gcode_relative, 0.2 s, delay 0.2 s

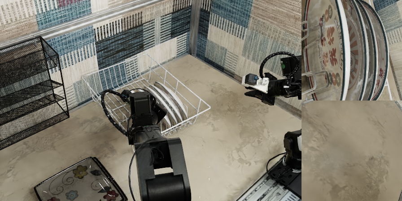R 249 -332 179, 82 11 -56, 48 -68 56, 22. L 389 1 186, 52 -75 -40, -25 -58 77, 29. Camera -191 520 910, 57 -49 -66, -65 -76 1

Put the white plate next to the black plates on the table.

T1 G91 G1 X1.4 Y-3.9 Z1.6 A0.4 B-0.1 C-0.7 S22.5
T2 G91 G1 X1.1 Y-0.5 Z-2.0 A0.0 B0.1 C-0.3 S28.1
